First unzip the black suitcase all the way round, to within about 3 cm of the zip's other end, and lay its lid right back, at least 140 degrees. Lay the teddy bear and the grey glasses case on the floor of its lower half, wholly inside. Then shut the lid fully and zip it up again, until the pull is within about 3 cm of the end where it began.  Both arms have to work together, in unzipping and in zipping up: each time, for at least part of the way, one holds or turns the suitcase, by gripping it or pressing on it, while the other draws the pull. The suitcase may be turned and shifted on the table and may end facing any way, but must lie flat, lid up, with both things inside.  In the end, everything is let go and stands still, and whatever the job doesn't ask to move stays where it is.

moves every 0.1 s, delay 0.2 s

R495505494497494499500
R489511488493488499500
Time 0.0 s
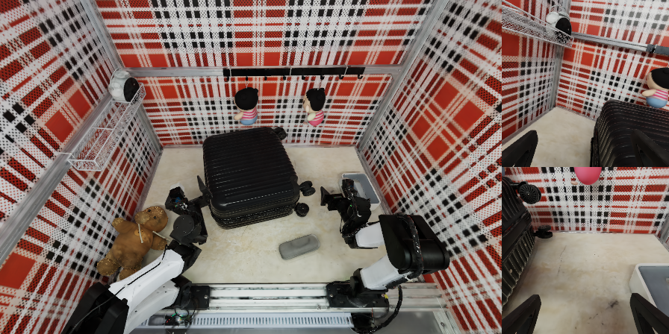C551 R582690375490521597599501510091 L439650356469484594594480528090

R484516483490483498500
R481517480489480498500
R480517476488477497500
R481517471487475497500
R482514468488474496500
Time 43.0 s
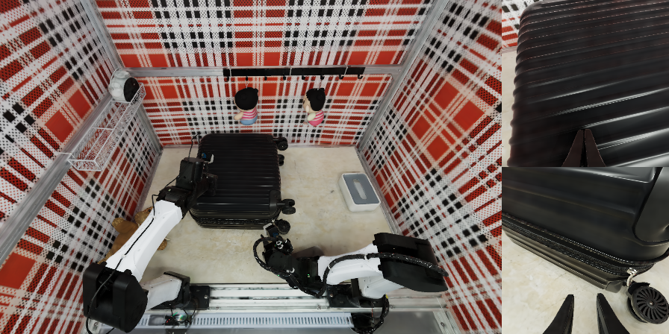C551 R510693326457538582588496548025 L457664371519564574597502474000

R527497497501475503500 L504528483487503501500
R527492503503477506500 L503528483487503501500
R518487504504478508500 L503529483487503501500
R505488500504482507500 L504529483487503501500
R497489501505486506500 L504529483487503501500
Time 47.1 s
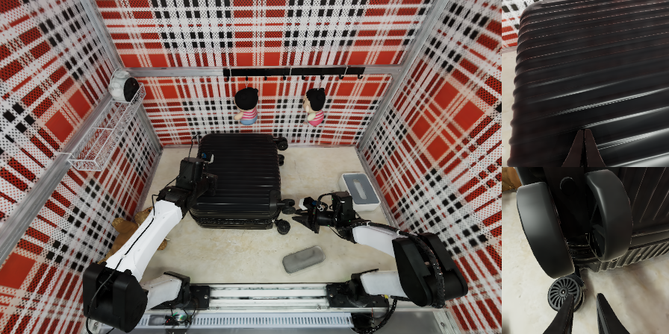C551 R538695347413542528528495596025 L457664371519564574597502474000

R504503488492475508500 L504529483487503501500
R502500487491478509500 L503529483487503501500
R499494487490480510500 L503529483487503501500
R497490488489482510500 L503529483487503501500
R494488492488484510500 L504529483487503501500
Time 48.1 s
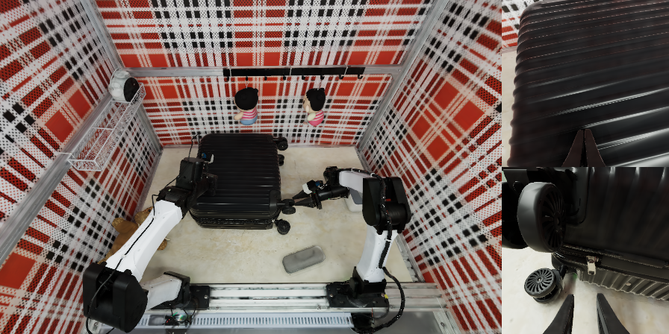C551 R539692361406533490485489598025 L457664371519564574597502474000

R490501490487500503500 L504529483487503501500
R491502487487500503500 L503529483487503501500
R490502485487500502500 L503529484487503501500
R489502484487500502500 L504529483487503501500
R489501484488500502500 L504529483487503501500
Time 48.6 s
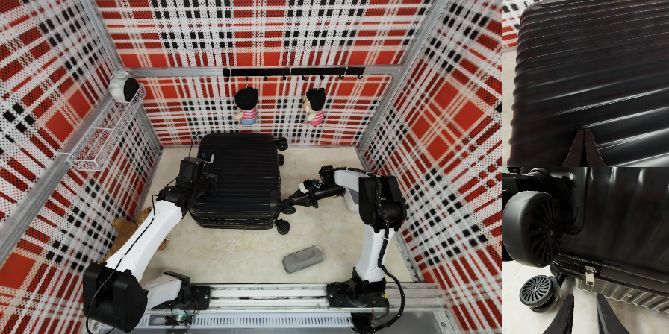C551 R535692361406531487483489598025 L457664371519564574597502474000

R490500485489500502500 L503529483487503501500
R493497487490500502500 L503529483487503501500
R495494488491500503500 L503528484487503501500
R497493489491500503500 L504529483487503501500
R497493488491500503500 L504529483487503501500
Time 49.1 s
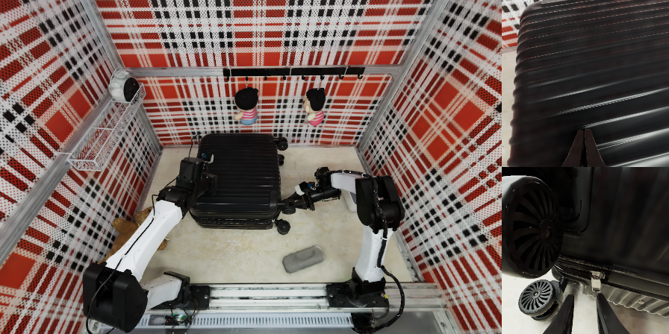C551 R532695359406531486482492598025 L457664371519564574597502474000

R498493488491500502500 L503529483487503501500
R498494488491500502500 L503529483487503501500
R498494488491500502500 L504529483487503501500
R499495490492500501500 L504529483487503501500
R500497493494500500500 L504529483487503501500
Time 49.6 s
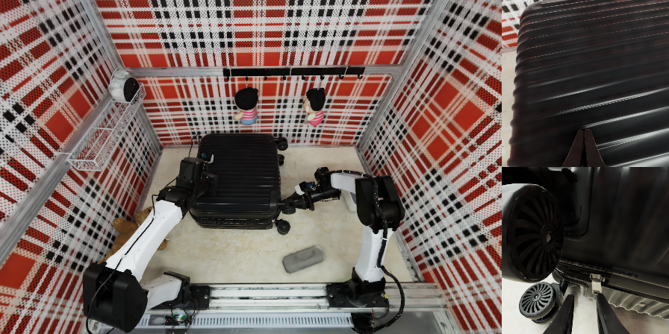C551 R532694358406529485482494598025 L457664371519564574597502474000

R500498496496500500500 L503529483487503501500
R500500498 L503529483487503501500
L503529483487503501500
L504528483487503501500
L504529483487503501500
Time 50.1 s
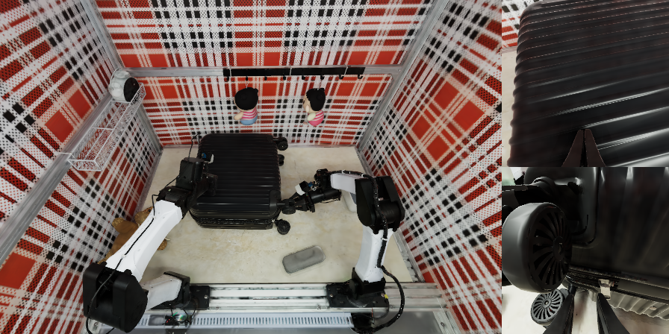C551 R532693356405527483482500598025 L457664371519564574597502474000

R498502502 L504529483487503501500
R496502504501501500500 L504529483487503501500
R494503506 L504528483487503501500
R492504507 L503529484487503501500
R491503507503501500500 L503529483487503501500
R493502506503501500500 L504529483487503501500
R494502506504501500500 L503529483487503501500
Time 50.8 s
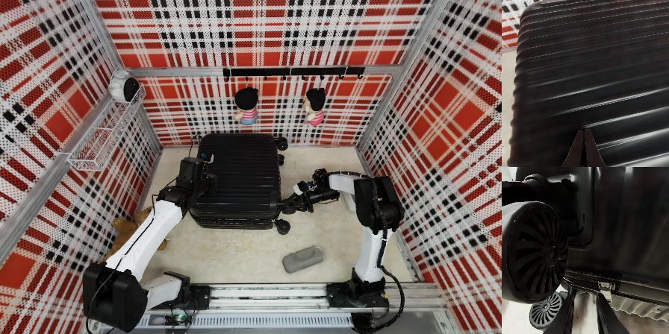C551 R529694356405528483483503598025 L457664371519564574597502474000

R494502507504501501500 L503529483487503501500
R494502506504500501500 L504529483487503501500
R495502505504500500500 L504529483487503501500
R495501504504500501500 L503529483487503501500
R496502504504500501500 L503529483487503501500
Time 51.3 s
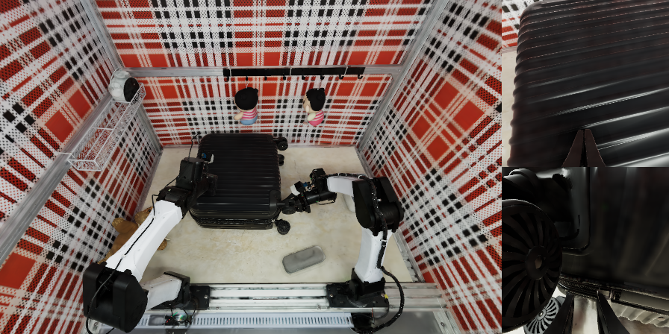C551 R527694357405528483483503598025 L457664371519564574597502474000

R496501504504500500500 L504529483487503501500
R496500505504500500500 L504529483487503501500
R496501504504500500500 L503529483487503501500
R496501504504500501500 L503529483487503501500
R495501504504500501500 L504528483487503501500
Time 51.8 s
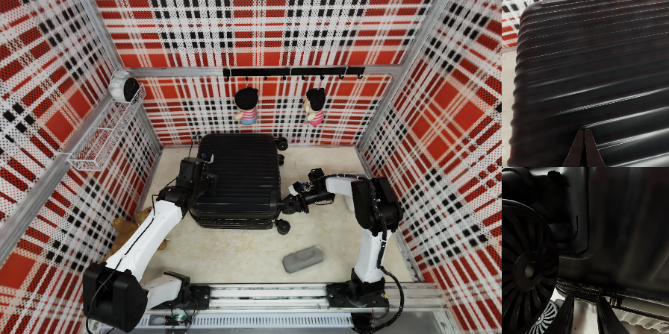C551 R526695356405528483483503598025 L457664371519564574597502474000

R494501504504500501500 L504529483487503501500
R500500500500500500500 L504529483487503501500
L503529483487503501500
L503529483487503501500
L504529483487503501500
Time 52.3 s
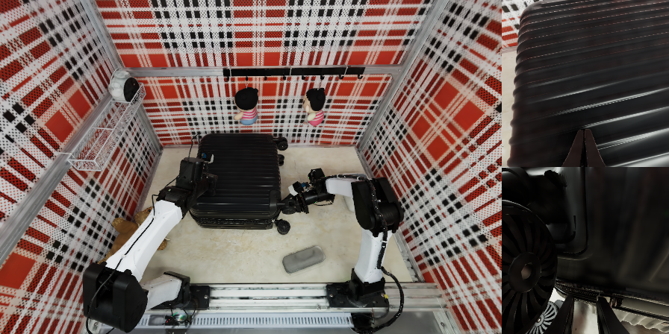C551 R526695356405527483484505599024 L457664371519564574597502474000

R499500503 L504529483487503501500
R499500503 L504529483487503501500
R499500503 L503529483487503501500
R500499506504500501500 L503529483487503501500
R501498508506500501500 L504529483487503501500
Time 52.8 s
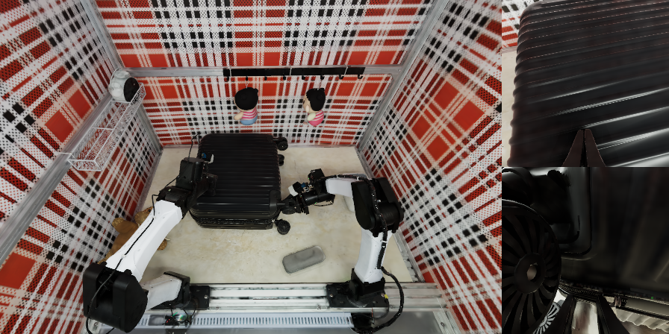C551 R526695356405527483483505598024 L457664371519564574597502474000

R502498508506499501500 L504529483487503501500
R501497508506500501500 L503529483487503501500
R501498508504500502500 L504529484487503501500
R501498508503500503500 L504529483487503501500
R501498508503501503500 L504529483487503501500
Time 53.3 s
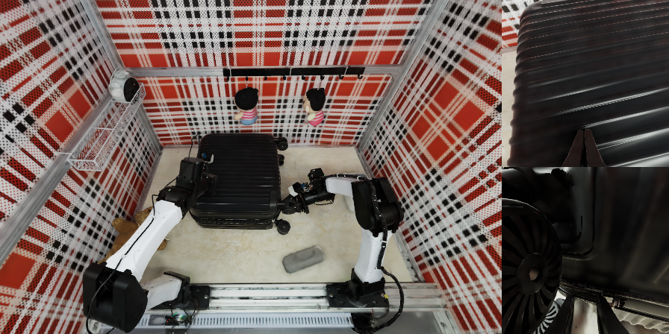C551 R526695356406529482482502598024 L457664371519564574597502474000

R500497507502501503500 L503529483487503501500
R500497506502501503500 L503528484487503501500
R499497505502500502500 L504529483487503501500
R499498505 L504529483487503501500
R499497504 L503529483487503501500
R499498502 L504529483487503501500
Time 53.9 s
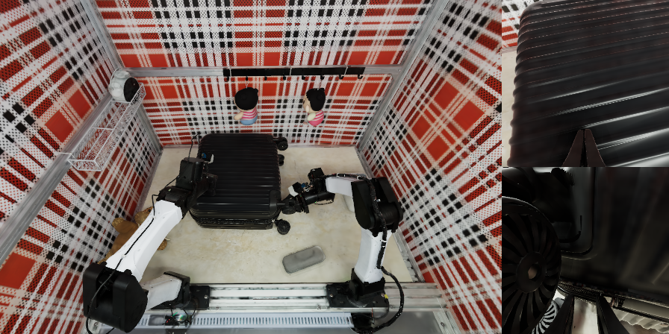C551 R526695357406529482482501598024 L457664371519564574597502474000

R499498501 L504529483487503501500
R499498501 L503529483487503501500
R499498501501500501476 L504529483487503501500
R500498501501500501476 L504529483487503501500
R500499498499500501492 L504529483487503501500
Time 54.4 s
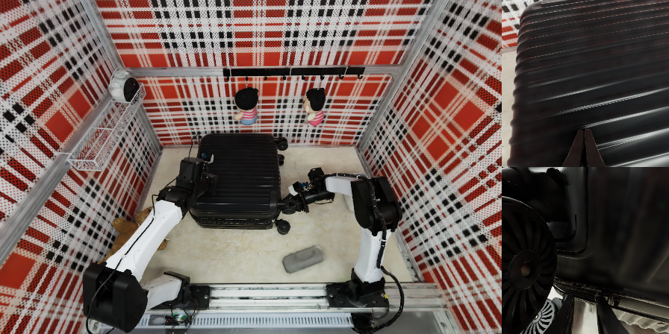C551 R526695358406528484482498598009 L457664371519564574597502474000

R501503495497500499500 L504528483487503501500
R501504494497500498500 L503529483487503501500
R501504494497500498500 L503529484487503501500
R501504494497500498500 L504528483487503501500
R501504494497500498500 L504528483487503501500
R501504495497500498500 L503528484487503501500
R501504495497500498500 L503529483487503501500
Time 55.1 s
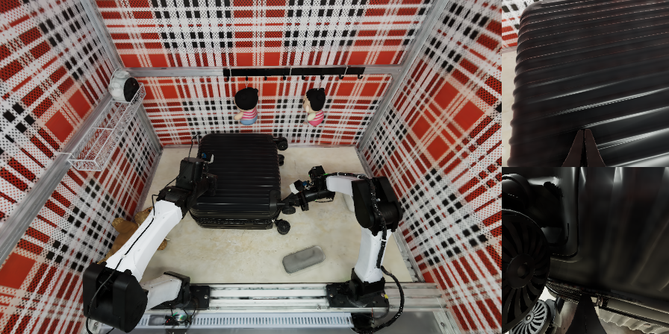C551 R526693359405526484483496598000 L457664371519564574597502474000

R501504496498500497500 L504529483487503501500
R501503497498500497500 L504529483487503501500
R500503498 L504529483487503501500
R501502499 L504528484487503501500
R501502500 L503528484487503501500
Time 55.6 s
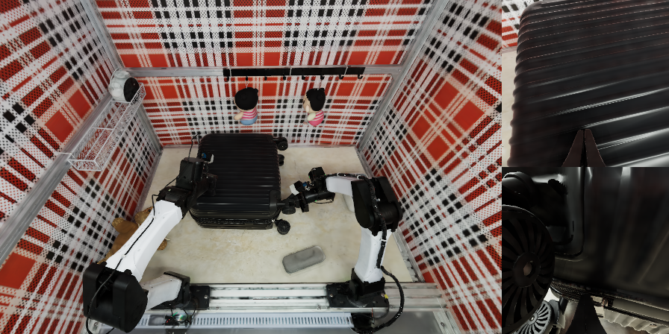C551 R526694358405526484483498598000 L457664371519564574597502474000

L503529483487503501500
L504529483487503501500
L504529483487503501500
L504528484487503501500
L503528484487503501500
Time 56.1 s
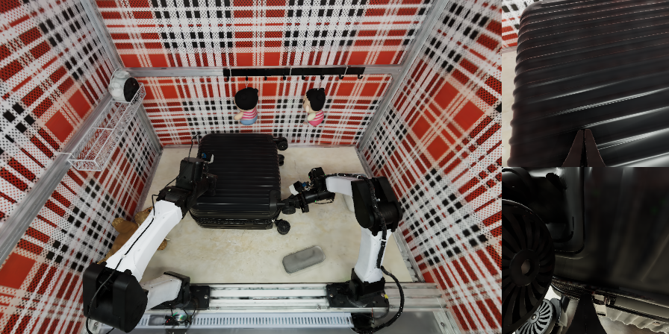C551 R526695358405527484483500599000 L457664371519564574597502474000

L503529483487503501500
L504529483487503501500
L504529483487503501500
L503529484487503501500
L503528483487503501500
R506497502501500501514 L504528483487503501500
R513496503501500501512 L504529483487503501500
R512496504501500501509 L504529483487503501500
R514497505501500501512 L503528484487503501500
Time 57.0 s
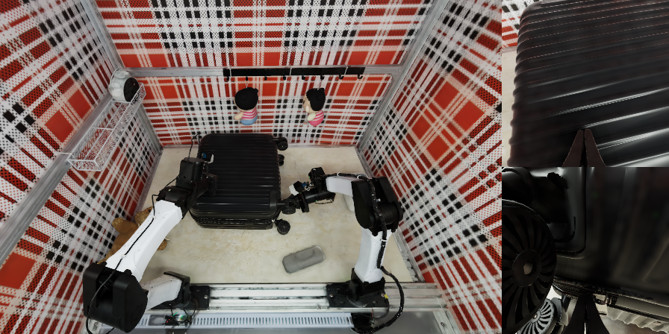C551 R527694357406528483482500598013 L457664371519564574597502474000

R515500503499500500512 L503529483487503501500
R515502502498500500507 L504529483487503501500
R512506502 L504529483487503501500
R505510499496500500500 L503529483487503501500
R499512499496500500500 L503529484487503501500
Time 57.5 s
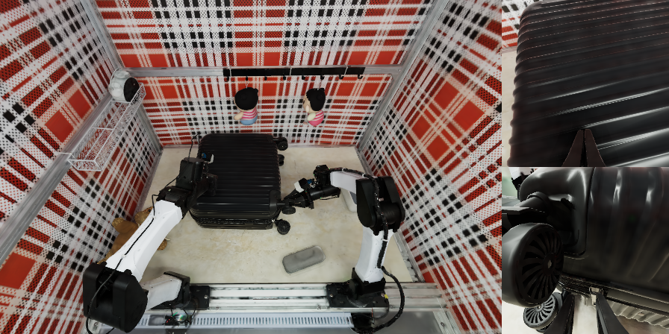C551 R531690359405528484482496598024 L457664371519564574597502474000

R495513499497500500500 L504529483487503501500
R494514500 L504528483487503501500
R493513499 L503529484487503501500
R495510501 L503529484487503501500
R498507502 L504529483487503501500
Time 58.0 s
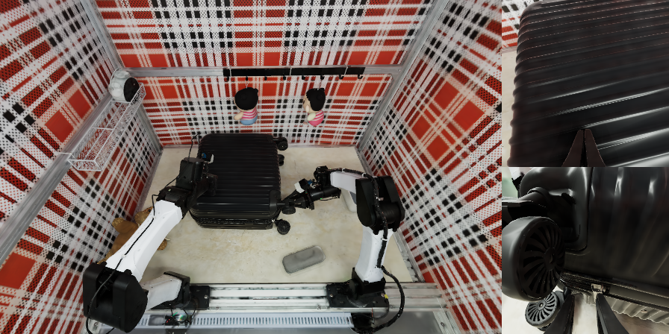C551 R530691358405528483482498598024 L457664371519564574597502474000

R500506503 L504529483487503501500
R500506502 L503529483487503501500
R500506501 L503529484487503501500
R500506501 L504528484487503501500
R500505500 L504529483487503501500
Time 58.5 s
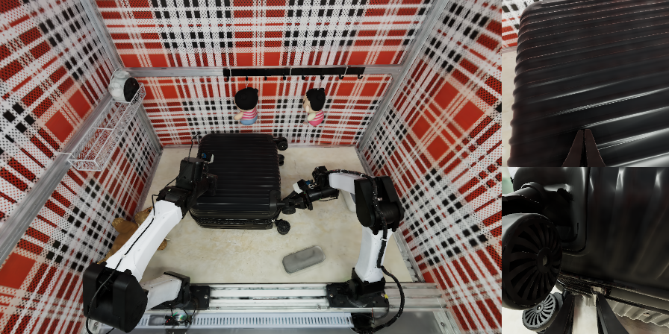C551 R529692358405528484482497598024 L457664371519564574597502474000

R500504500 L504529483487503501500
R500504500 L503529484487503501500
R500503500 L503529483487503501500
L504528483487503501500
L504529483487503501500
